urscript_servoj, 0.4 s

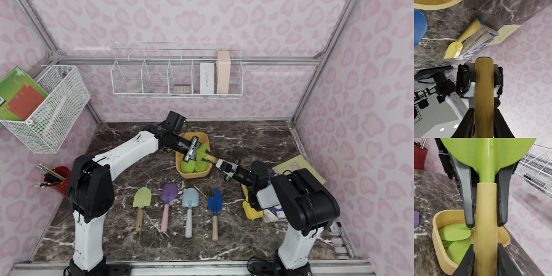R joints 14 106 29 75 -40 -31, 370 -97 154, 57 82 -3, 72 -48 50, 24. L joints -30 122 103 -38 59 -94, 360 -71 193, -20 -88 -43, 78 -40 47, 20. Camera -45 -59 803, 64 -1 -77, -1 -100 0
servoj([0.2485, 1.8439, 0.5053, 1.3127, -0.7021, -0.5496]) # right
rq_move(189) # right
servoj([-0.5225, 2.1266, 1.7968, -0.6695, 1.0304, -1.6472]) # left
rq_move(200) # left

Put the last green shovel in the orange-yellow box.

servoj([0.2513, 1.8465, 0.5072, 1.3064, -0.7010, -0.5552]) # right
rq_move(255) # right
servoj([-0.5245, 2.1256, 1.7917, -0.6757, 1.0270, -1.6485]) # left
rq_move(255) # left
